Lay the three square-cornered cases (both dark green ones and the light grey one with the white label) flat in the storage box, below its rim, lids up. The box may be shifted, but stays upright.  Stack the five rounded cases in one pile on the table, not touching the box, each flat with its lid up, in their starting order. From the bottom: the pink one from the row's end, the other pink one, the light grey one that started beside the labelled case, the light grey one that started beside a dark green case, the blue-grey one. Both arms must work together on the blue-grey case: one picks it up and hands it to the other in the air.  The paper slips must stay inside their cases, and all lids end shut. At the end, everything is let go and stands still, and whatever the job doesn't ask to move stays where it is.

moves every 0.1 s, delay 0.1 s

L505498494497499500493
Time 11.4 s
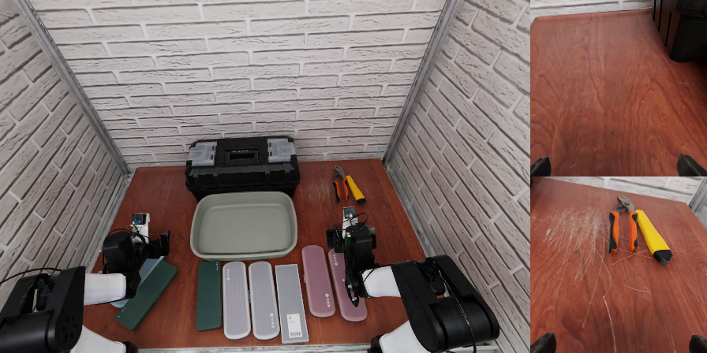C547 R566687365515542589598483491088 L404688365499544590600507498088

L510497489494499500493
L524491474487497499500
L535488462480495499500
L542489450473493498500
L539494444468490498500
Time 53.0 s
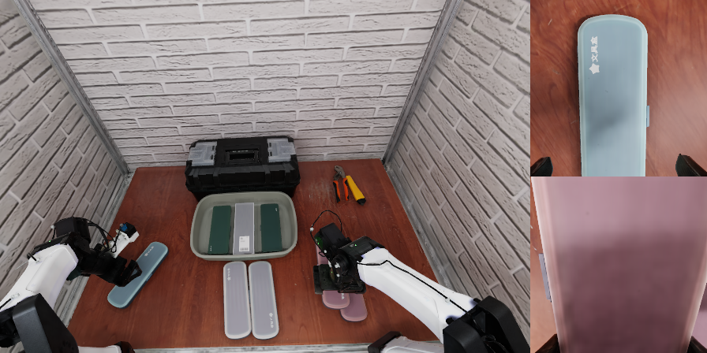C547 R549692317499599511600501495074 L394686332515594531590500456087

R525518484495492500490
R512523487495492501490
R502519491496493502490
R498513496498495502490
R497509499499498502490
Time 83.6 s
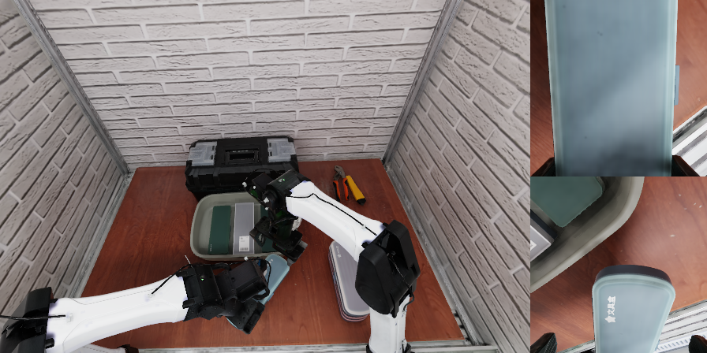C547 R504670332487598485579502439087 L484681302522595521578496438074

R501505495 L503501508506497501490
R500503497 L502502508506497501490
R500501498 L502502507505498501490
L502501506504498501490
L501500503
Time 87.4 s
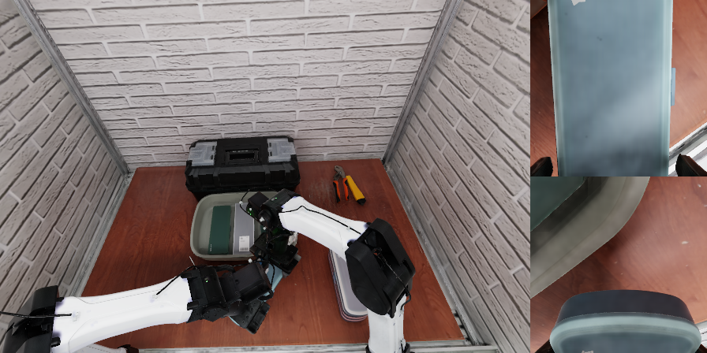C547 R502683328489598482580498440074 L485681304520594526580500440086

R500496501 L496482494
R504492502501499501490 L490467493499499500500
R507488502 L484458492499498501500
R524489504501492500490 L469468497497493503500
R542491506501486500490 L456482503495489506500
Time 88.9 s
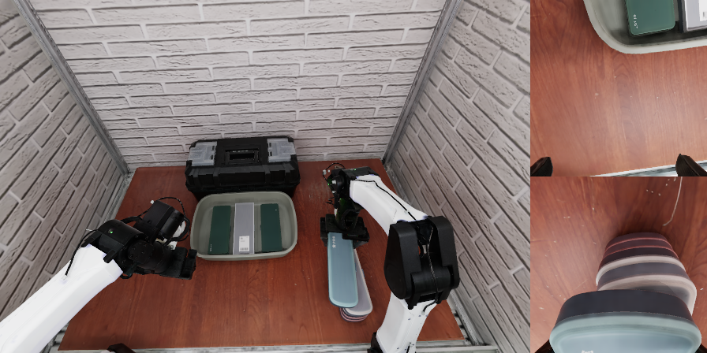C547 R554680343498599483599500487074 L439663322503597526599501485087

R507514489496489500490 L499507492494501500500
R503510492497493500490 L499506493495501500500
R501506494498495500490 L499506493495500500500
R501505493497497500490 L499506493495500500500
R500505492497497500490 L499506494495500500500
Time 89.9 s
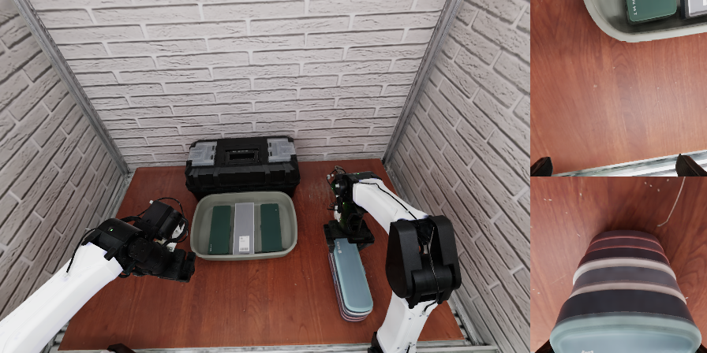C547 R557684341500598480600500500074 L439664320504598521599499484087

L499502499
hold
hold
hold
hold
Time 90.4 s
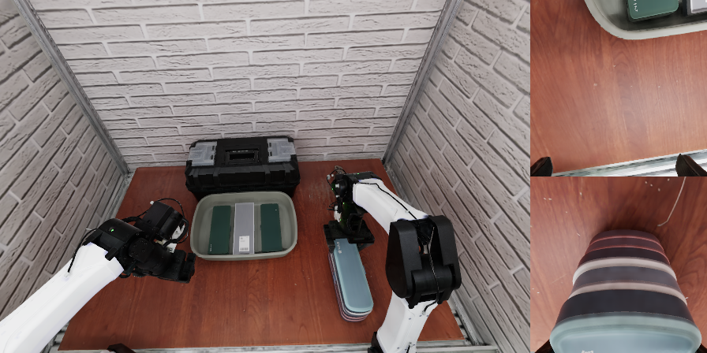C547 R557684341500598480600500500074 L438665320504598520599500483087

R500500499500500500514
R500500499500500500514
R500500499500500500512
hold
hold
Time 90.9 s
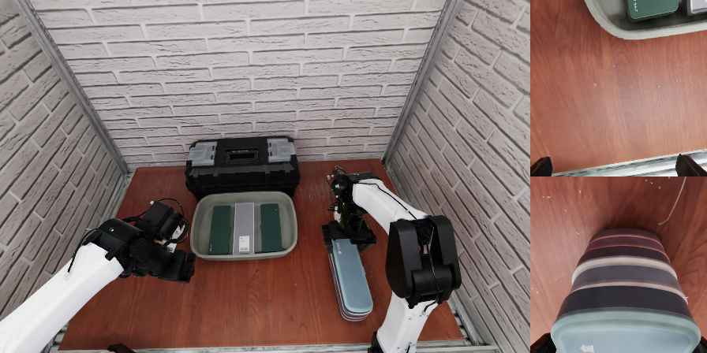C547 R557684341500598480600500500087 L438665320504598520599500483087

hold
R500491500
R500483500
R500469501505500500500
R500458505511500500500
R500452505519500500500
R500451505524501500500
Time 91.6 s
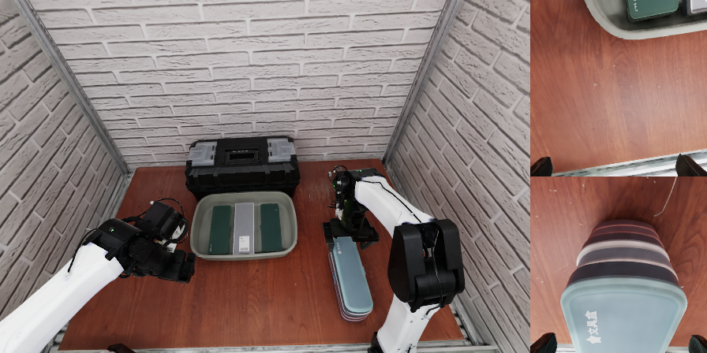C547 R557678340500598483600500500087 L438665320504598520599500483087

R500461505522501500500
R499475505517500500500
R498490507510500500500
R498497508506501500500
R497498509505501500500
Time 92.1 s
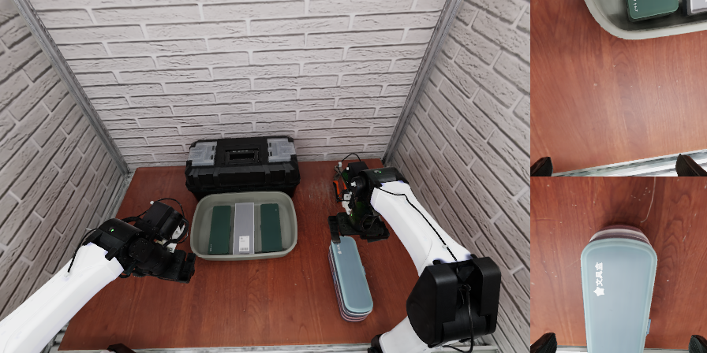C547 R558666339500600501600500500087 L438665320504598520599500483087

R498497508505501500500
R497497508505501500500
R498497508505501500500
R498497507504500500500
R499497504503500500500
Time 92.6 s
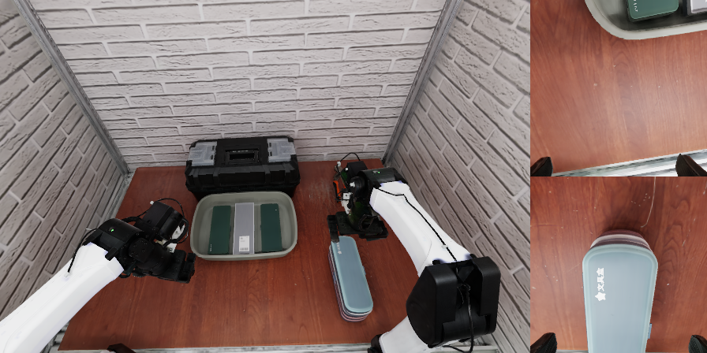C547 R558666341500600504600500500087 L438665320504598520599500483087

R499497502
R500498501
hold
hold
hold
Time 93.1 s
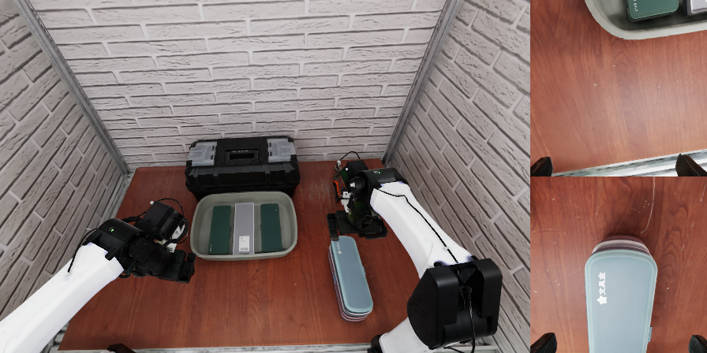C547 R557665341500600506600500500087 L438665320504598520599500483087

hold
hold
hold
hold
hold
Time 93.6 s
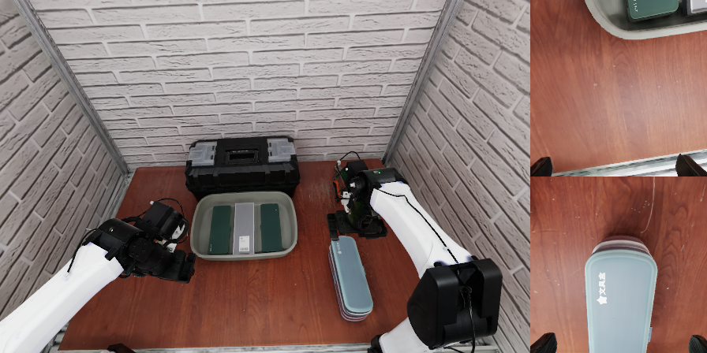C547 R557665341500600506600500500087 L438665320504598520599500483087

hold
hold
hold
hold
hold
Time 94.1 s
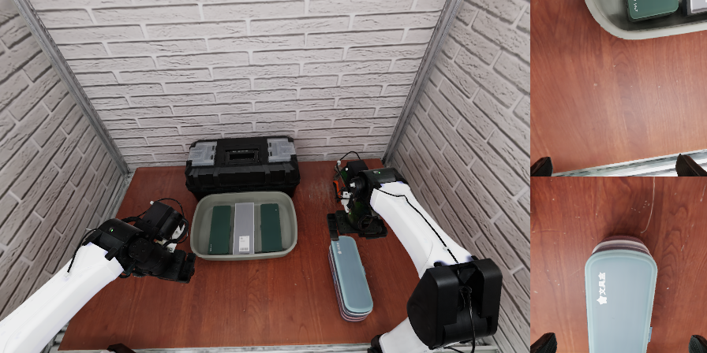C547 R557665341500600506600500500087 L438665320504598520599500483087

done
